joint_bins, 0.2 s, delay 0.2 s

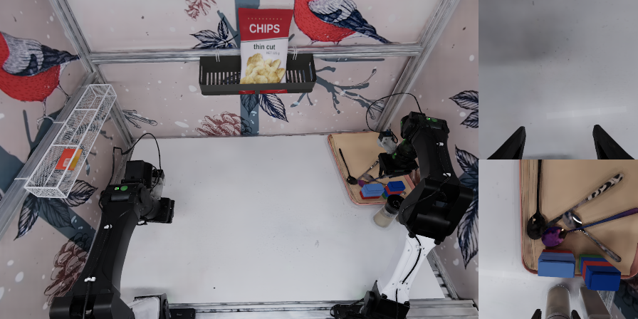R joints -19 121 120 -84 -1 -23, 401 -437 153, 9 1 -100, 4 -100 -1, 27. L joints 3 71 65 -64 3 8, 264 309 169, 33 -3 -95, -9 -100 0, 64. Camera -121 61 885, 64 0 -77, -2 -100 -2

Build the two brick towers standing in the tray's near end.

done
